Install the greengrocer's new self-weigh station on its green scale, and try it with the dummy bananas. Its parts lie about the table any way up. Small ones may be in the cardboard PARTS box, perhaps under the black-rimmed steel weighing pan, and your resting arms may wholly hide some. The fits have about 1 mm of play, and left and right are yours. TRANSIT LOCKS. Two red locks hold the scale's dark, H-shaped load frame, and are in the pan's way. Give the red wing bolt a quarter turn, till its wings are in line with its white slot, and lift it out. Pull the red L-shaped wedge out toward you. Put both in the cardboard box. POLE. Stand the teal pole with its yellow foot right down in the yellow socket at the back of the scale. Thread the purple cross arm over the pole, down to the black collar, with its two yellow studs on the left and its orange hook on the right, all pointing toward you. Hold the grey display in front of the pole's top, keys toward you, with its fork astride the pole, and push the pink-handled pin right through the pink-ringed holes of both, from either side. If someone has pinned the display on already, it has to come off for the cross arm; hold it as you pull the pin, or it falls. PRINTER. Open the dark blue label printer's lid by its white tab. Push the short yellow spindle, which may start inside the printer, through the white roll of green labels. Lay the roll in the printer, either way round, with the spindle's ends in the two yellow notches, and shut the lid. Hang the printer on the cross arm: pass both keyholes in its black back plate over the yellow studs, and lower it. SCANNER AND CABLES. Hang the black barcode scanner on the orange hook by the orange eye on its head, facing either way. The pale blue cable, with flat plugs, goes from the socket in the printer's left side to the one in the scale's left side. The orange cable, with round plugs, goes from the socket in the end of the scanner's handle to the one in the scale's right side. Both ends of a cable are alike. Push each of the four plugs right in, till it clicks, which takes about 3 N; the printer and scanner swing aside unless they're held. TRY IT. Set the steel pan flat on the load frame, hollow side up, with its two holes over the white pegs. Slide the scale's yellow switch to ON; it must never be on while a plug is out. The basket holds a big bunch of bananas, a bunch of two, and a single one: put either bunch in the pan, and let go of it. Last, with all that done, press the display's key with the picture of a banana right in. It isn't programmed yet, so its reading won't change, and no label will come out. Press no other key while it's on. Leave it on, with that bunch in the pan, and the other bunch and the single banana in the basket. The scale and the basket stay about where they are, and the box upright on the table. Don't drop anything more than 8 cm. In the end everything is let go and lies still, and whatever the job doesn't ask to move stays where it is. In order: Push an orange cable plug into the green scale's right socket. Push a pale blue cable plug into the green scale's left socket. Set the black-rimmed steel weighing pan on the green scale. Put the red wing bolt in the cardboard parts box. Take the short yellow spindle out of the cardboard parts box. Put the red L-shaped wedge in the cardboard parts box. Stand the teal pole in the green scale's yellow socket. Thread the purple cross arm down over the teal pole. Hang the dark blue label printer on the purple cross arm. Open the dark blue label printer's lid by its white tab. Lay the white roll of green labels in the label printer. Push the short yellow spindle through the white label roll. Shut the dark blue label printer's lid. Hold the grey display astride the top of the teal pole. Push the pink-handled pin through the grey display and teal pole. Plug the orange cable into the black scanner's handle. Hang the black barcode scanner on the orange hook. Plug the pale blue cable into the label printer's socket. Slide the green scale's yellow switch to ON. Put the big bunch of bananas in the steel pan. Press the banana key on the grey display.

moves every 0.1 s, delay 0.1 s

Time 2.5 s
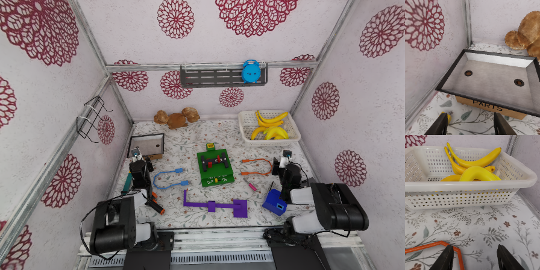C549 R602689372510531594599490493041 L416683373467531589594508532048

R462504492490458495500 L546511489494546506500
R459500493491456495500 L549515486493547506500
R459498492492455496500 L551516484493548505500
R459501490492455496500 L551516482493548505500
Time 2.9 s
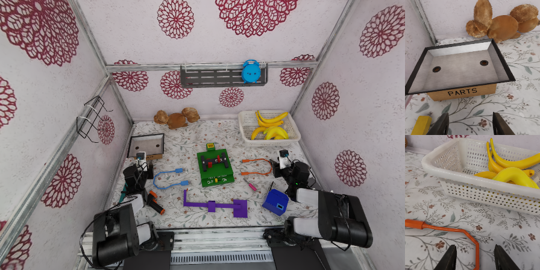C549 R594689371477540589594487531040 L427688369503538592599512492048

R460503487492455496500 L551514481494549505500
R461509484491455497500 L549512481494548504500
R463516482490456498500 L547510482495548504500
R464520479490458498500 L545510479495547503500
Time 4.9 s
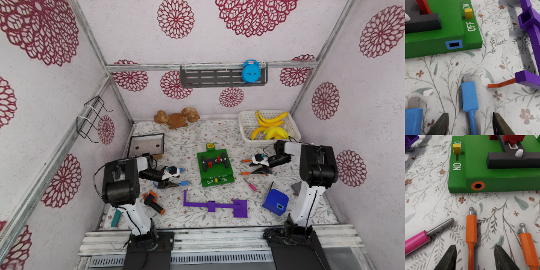C549 R564703363419558495491497600040 L468705347580559501499503400048

R500500497497501501500 L501498499
hold
L500498502
L500499502
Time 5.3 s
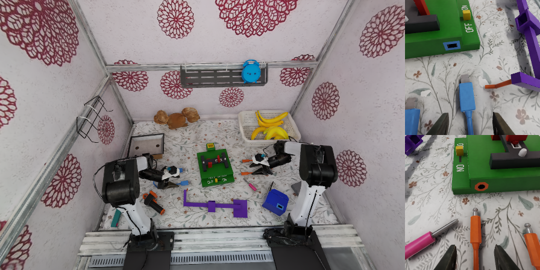C549 R564703362419558493491499600040 L468705346581559500499502400048

L500499502
hold
hold
hold
hold
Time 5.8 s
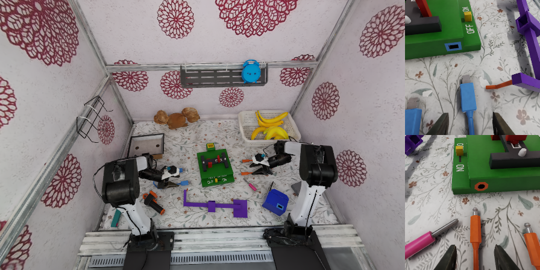C549 R564703362419558493491499600040 L468704346581558500499502400048

hold
R494507500 L505507501
R489513500 L510513502
R487517500 L513516502
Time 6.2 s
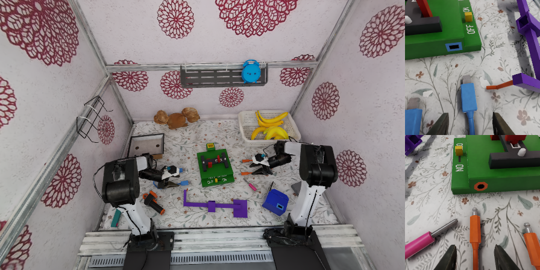C549 R564704362419558494492499600040 L468705347581558502500502400048

R489513501 L511514499
R489510502 L510513498
R491508503 L509512499501500500500
R490509502 L510512498
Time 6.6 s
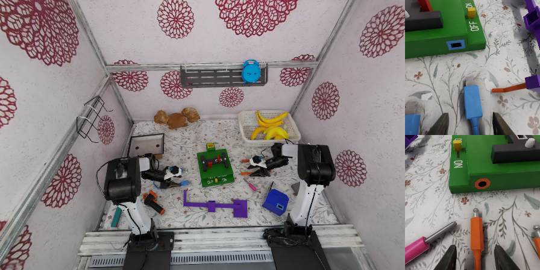C549 R562707361419558494493500600040 L470708348581558502500503400048

R490509501 L510512497
R491509501 L509511498
R491509501 L509511498
R491509501 L509511497
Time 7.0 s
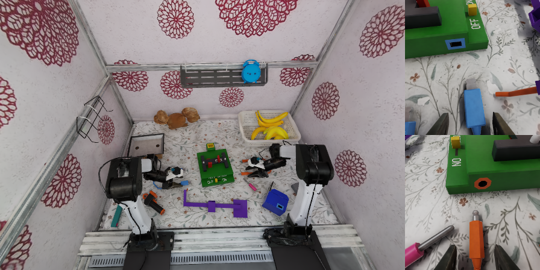C549 R560710362419558494493500600040 L472711349581558502500503400048

R493506501 L507509496
R494504501 L505506496
R496501501 L504504496
R496501501 L504504495
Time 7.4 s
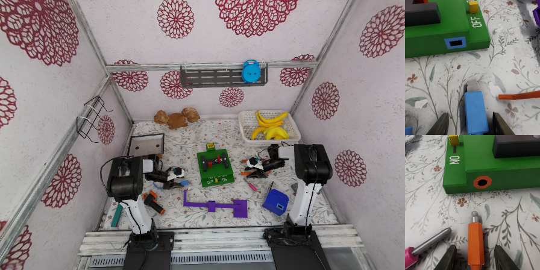C549 R559711362419558495493499600040 L473712349581558503501503400048

R496501500 L504504495
R496501500 L504504495
R497501499 L503503495
R498501499 L502502498
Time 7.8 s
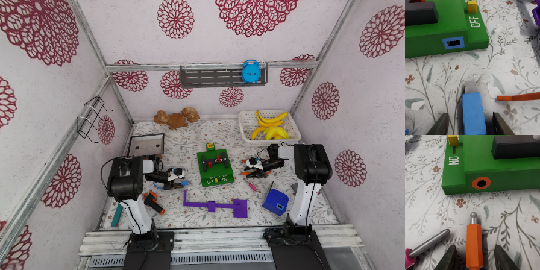C549 R558711362419558494492499600040 L474713348581558502500503400048

hold
hold
hold
R500500500500499500460 L500500499500500500460
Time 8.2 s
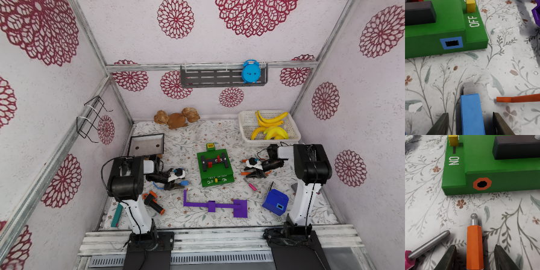C549 R558711362419558494492499600040 L474713348581558502500503400048

R500500500500499500460 L500500499500500500460
R500500500500499500483 L500500499500500500473
R500500500500499499485 L500500500500500500480
R500500500500499499485 L500500500500500500480
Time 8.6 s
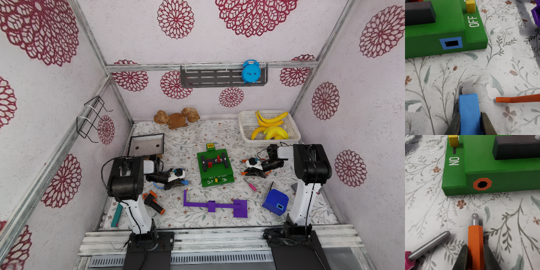C549 R558712362418557494492499600015 L474713348581558502500503400022

R500500500500499499485 L500500500500500500480
R497494502 L504495502500498500490
R494489503500498499490 L509489504500497500490
R489487505501497499490 L514487507500495500490
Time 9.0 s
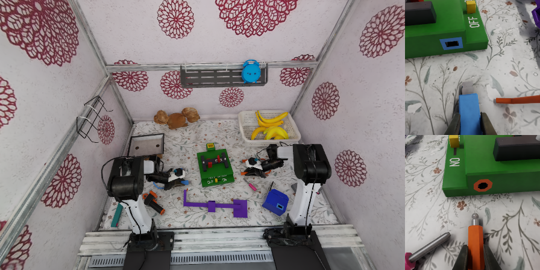C549 R557711362418557493491500600015 L475713348582558502501502400022

R487487507501496500490 L516486510501494501490
R486490507500496500490 L516487514502492500490
R487493507 L514490516502491500490
R488497505499498500490 L511492517503492501490
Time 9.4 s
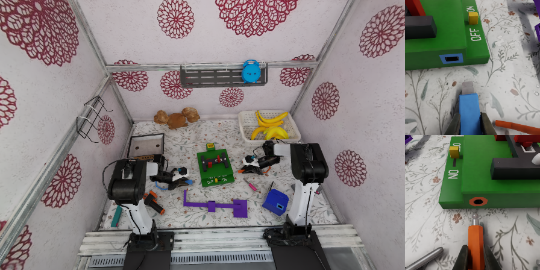C549 R553708364419558490486497599015 L480711348582558503504499400021

R493499502 L506492516504493501490
R497498502 L504492516505494501490
R500498502 L504492515505494502490
R501497502 L505493514505495502490
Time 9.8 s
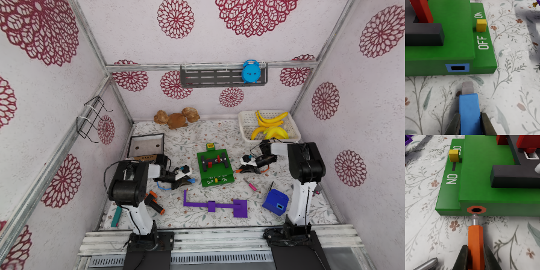C549 R550708364419558488483498599015 L483711349582557506510497401021

R501497502 L506493514505495502490
R501497502 L505493515505495502490
R501497503 L502493514505495503490
R501498502 L500493513506496503490
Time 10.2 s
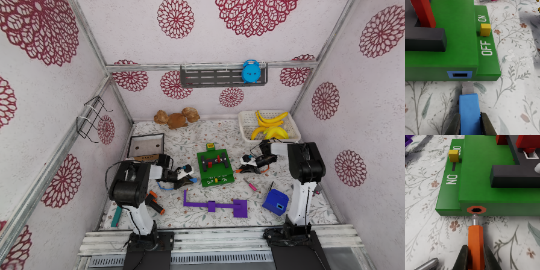C549 R550708364419558488484499599015 L486711350582557508513495401021

R500498502 L498493512506497503490
L498493511507498503490
L498493511507498502490
L498493510507498502490
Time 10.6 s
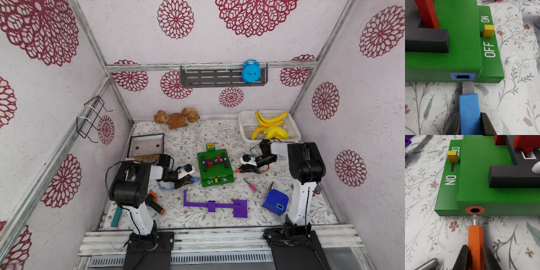C549 R550708364419558488484499599015 L486711351582557509514495401021

L498493509506499502490
L498496506504499502490
L499499503
L499500502
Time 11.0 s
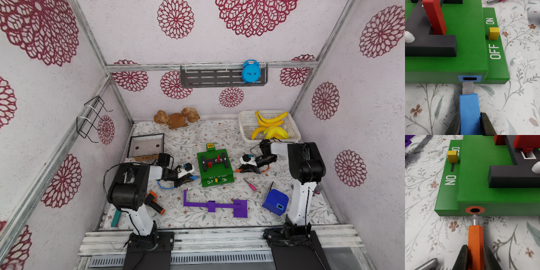C549 R550708364419558488485499599016 L486709353580558513516501401021

hold
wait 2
R499499500501499499490 L501499500500503500490
R497499499 L502499499500506502490
R497499499 L502499499500506502490
